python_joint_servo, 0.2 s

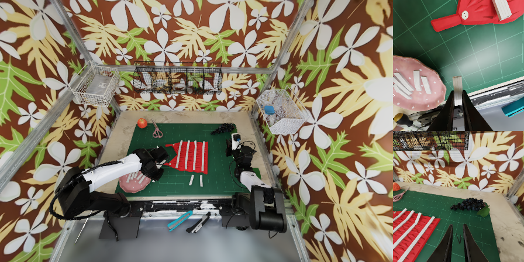R joints -7 66 15 39 -21 -5, 344 -283 156, 95 24 -21, 24 -97 0, 20. L joints -46 80 51 -60 0 -21, 156 148 77, 1 1 -100, -43 -90 -1, 12. Camera -119 -60 880, 60 -3 -80, -2 -100 2
right.servo_j([-0.130, 1.155, 0.255, 0.687, -0.364, -0.079])
right.gripper.move(0.020)
left.servo_j([-0.801, 1.390, 0.892, -1.054, -0.009, -0.363])
left.gripper.move(0.012)

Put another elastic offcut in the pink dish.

right.gripper.move(0.019)
left.servo_j([-0.655, 1.247, 0.805, -1.104, -0.001, -0.147])
left.gripper.move(0.000)
